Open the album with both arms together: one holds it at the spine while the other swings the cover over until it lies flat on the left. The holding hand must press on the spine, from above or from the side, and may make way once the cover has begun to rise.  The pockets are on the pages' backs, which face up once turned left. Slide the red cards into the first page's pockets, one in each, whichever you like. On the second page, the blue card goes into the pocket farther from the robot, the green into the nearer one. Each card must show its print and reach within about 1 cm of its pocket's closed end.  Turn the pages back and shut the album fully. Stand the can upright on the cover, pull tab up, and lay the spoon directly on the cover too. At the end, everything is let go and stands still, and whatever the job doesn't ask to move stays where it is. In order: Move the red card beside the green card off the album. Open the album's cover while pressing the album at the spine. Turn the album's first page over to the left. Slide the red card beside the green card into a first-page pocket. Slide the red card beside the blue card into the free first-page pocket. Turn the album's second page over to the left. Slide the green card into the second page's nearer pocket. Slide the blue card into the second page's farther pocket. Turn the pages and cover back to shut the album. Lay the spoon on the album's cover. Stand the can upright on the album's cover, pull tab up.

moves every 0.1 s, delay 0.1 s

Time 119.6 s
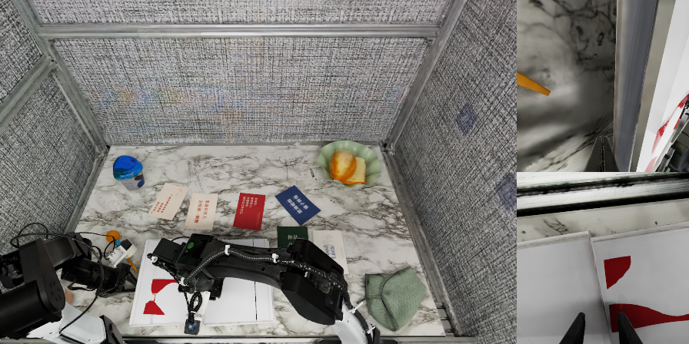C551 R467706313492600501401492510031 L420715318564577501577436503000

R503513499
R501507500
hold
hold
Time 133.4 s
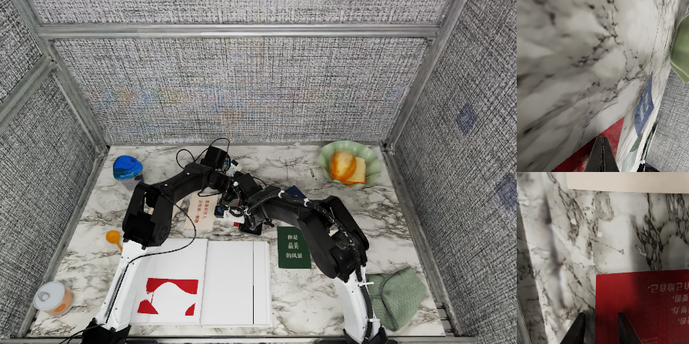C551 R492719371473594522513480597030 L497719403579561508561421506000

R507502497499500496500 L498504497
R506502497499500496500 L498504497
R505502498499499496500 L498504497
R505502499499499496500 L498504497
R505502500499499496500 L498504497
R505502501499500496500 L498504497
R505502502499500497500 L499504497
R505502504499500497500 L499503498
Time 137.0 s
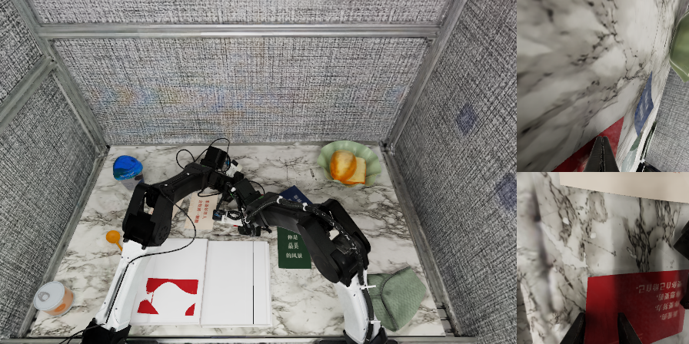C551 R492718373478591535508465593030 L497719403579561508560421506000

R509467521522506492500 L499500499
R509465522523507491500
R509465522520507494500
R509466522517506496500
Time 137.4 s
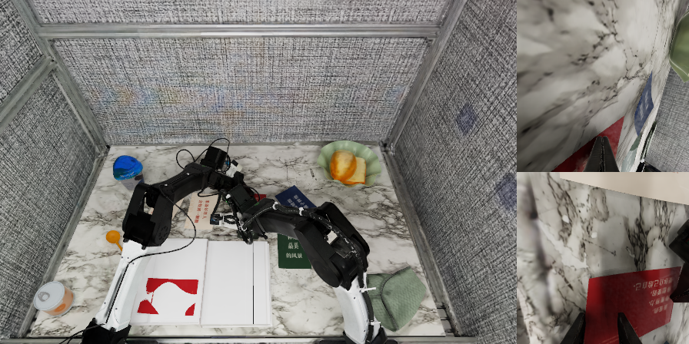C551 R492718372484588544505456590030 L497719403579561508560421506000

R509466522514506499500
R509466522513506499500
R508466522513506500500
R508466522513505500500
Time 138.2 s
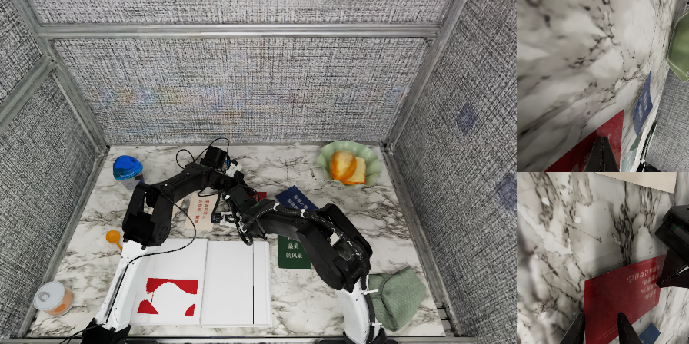C551 R495714375490585551506449586031 L497719404579560508560420505000

R496488511506501503500 L498503496497499502500
R494493509504501503500 L498503495497499503500
R493495506502500503500 L498503495497499502500
R490506490495496501500 L500500499
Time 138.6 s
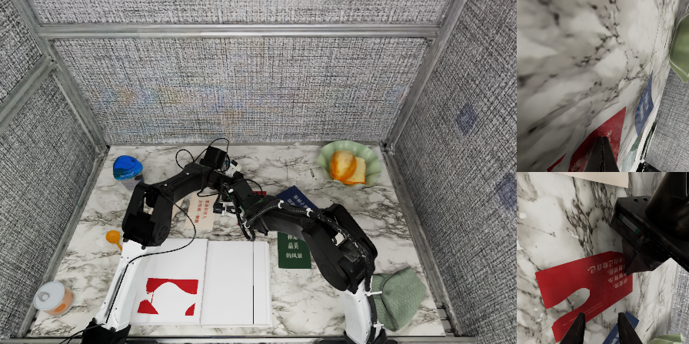C551 R497707382492578562512439579031 L496719403579561508560420506000

R491515480491495500500
R492517478490494499500
R495517481491495499500
R500515485492497498500
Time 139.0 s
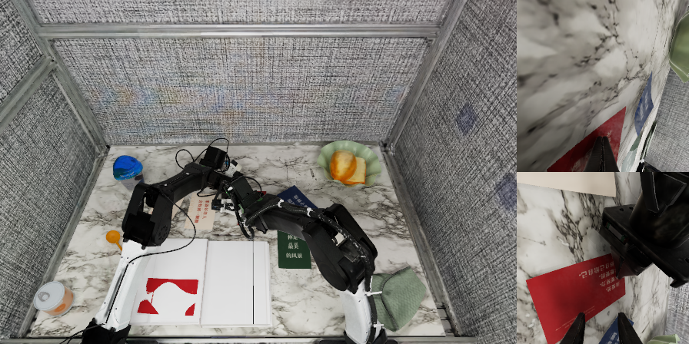C551 R494706382489578562511439579031 L496719403579561508560420506000

R503512490494499498500
R503510494496500498500
R503507497
R502506499
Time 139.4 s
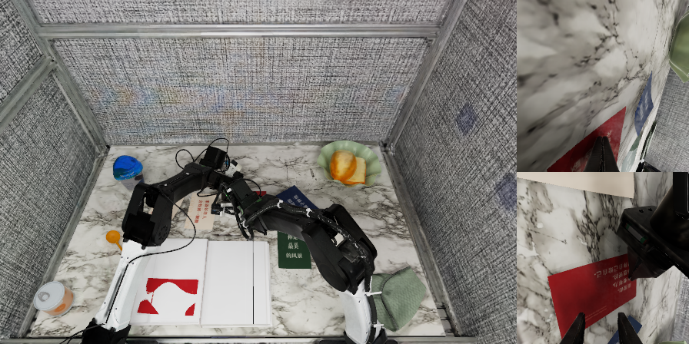C551 R494708379489581557509443582031 L496719403579560508560420506000

R501505500
R501504500
R501504500
R501504500
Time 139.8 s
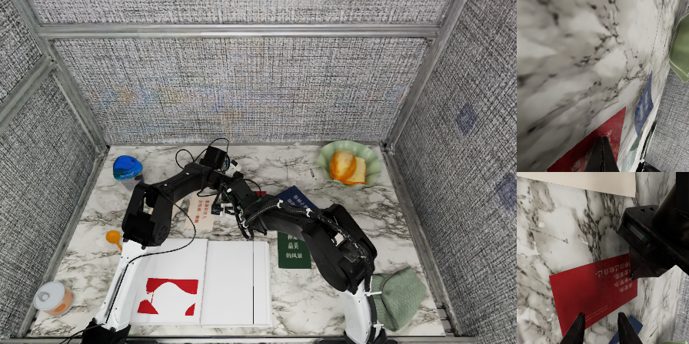C551 R494709379489581557509444582031 L496719403579560508560420506000

R501504500
R500504500
R500503500
R500502500
hold
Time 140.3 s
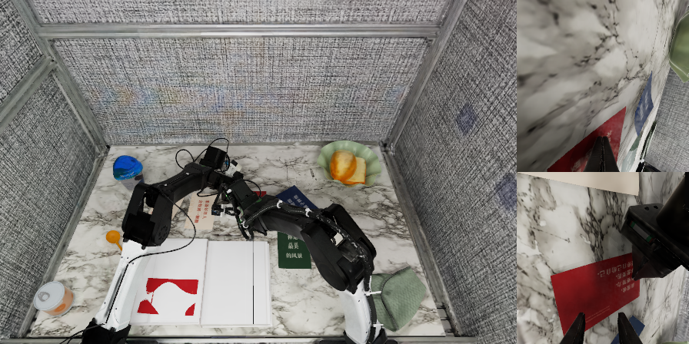C551 R495710379490582556509444583031 L496719403579560508560420506000

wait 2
R501501497495498502500 L500496499
R502503494489496504500 L500492499
R503503491485495505500 L499487499
R503501491485495505500 L498483499
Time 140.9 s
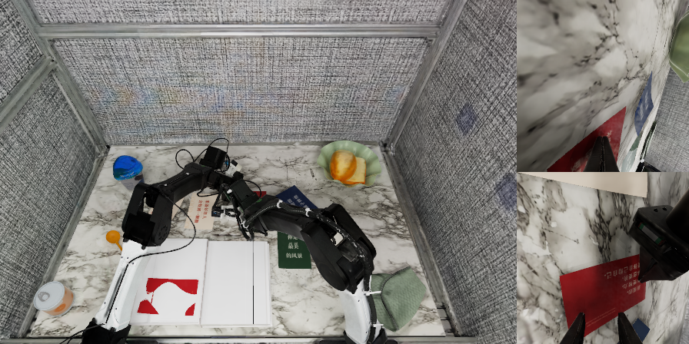C551 R495711377487585552508449586031 L496719403579561508560420507000

R501498494487495505500 L498481499
R499499493487494505500 L497479502
R499500492486493505500 L497477506
R500499492487494504500 L498476508503499500500
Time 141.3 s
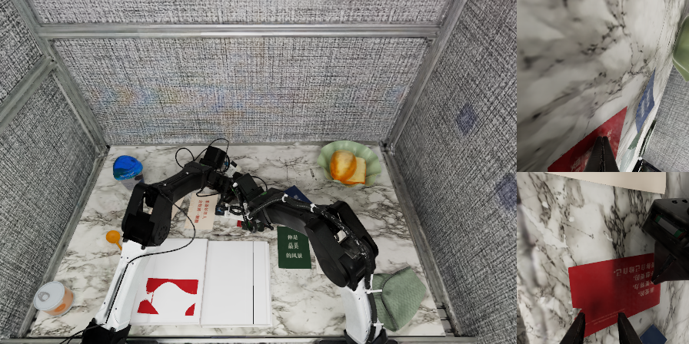C551 R496712375482590540508461592031 L496719401578562505562422510000

R501499491486493504500 L500476510505500499500
R501499490485493505500 L502476512507500498500
R501499491487493504500 L503476514508500498500
R501498493490495503500 L504476516509499497500
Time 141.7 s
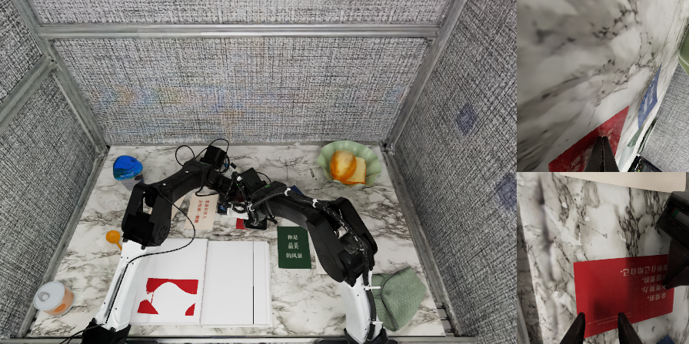C551 R496713373477593527506474596031 L495719399576564502564424513000

R500497494494496502500 L504476516510499497500
R498495497497497502500 L505477516510500496500
R499494499498497501500 L505477516509500496500
R499494500 L505477515509500496500
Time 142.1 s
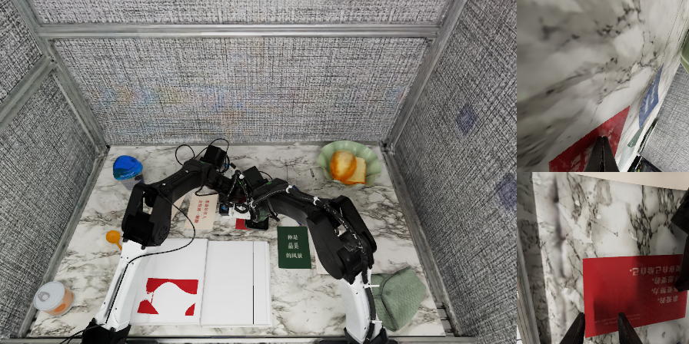C551 R497714371475595521504480598031 L494719400575566502565425513000

R500495501 L505479512508500495500
R501498501 L504483507505501495500
L503485504504501496500
L502487502502501497500
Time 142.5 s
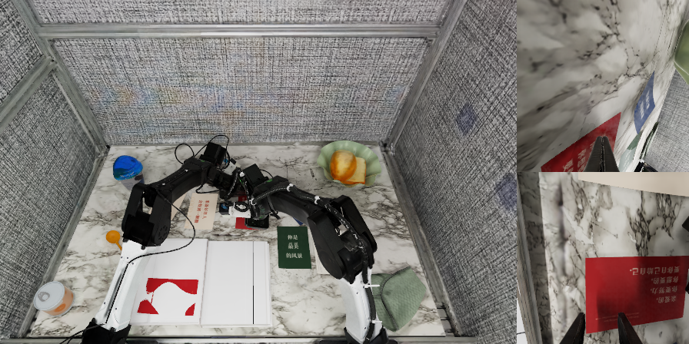C551 R496712371474595519502481598031 L495717403576565507565424509000

L502488501501501497500
L502489500501501497500
L501489500
L501490501
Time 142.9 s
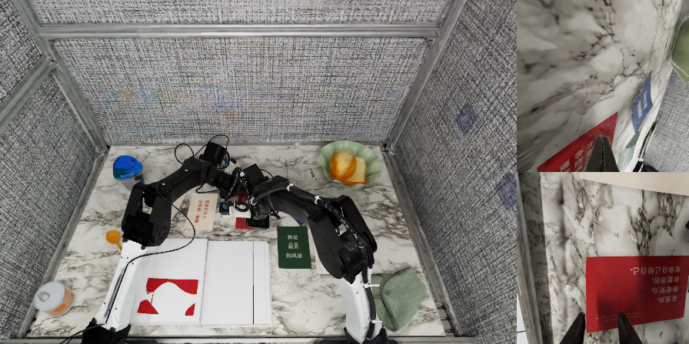C551 R497712371474595519502481598031 L495716403577564506563423509000

L500492501
L500493500
L500495500
L500497500
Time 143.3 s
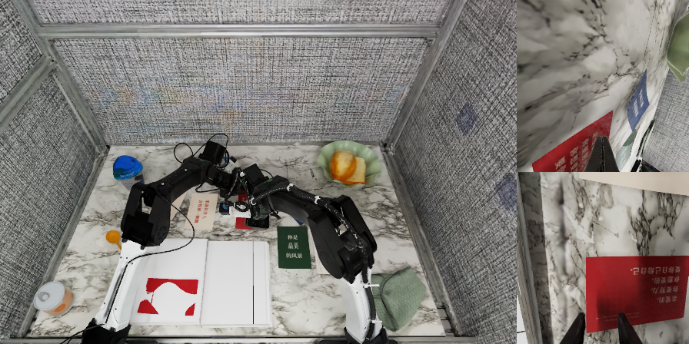C551 R497712371474595519502481598031 L495714403578563507562422508000

hold
L500504499
L500504499
L500504499
L500504499
L500504499
L500504499
L500504499
L500504499
R497501495 L498507494
R494503490 L497511489498499501500
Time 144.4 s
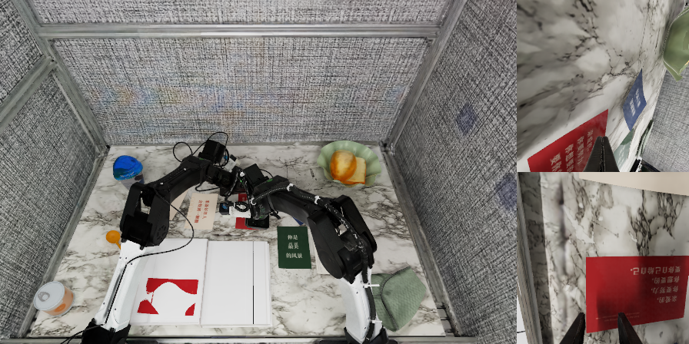C551 R497712371474595519502481598031 L496713403578562507562422507000

R495508490 L498513492
R498513491 L502507500
R500510494 L504498507
R501510497 L505502506
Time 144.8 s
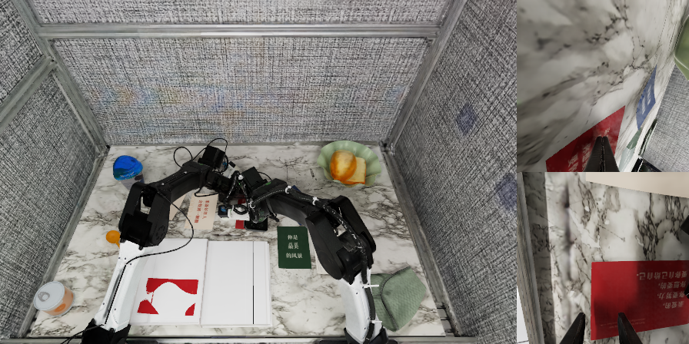C551 R495714370474595519501481598031 L494718400577563505563423510000

R501511499 L505505505
R502513497 L504507505
R503515497 L504510504
R504515496 L504513503
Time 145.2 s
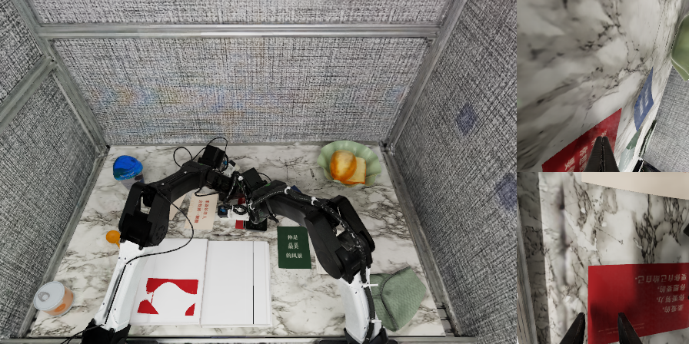C551 R495715371473594520502480598031 L495717401578563507562422509000

R503514496 L503515502
R503513496 L503518501
R503511496 L503518501
R504509496 L502519500
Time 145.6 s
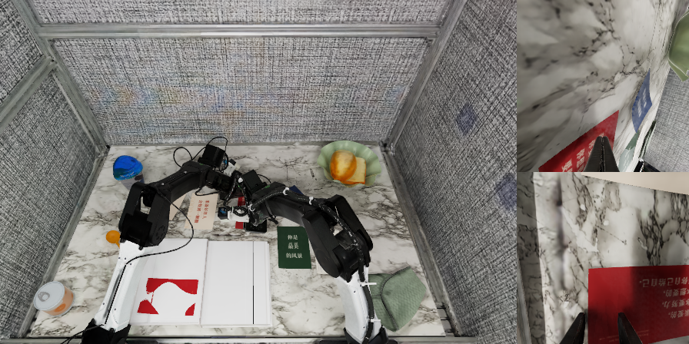C551 R495718371473594520502480598031 L495717402578562508561421507000

R504508495 L502519499497500502500
R504507495 L502519499497500502500
R504507494 L502518499498500502500
R504506495 L502518499497500502500
